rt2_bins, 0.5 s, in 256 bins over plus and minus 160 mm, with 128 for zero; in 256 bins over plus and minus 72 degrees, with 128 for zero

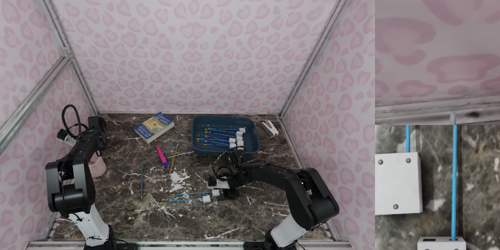R 231 -129 21, -5 53 -85, 100 9 -1, 55. L 362 513 149, 10 82 -56, 99 -12 -1, 12. Camera -133 39 890, 66 -3 -75, -2 -100 3

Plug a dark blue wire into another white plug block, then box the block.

0 128 128 128 128 128 128 100 123 129 131 128 127 128 218
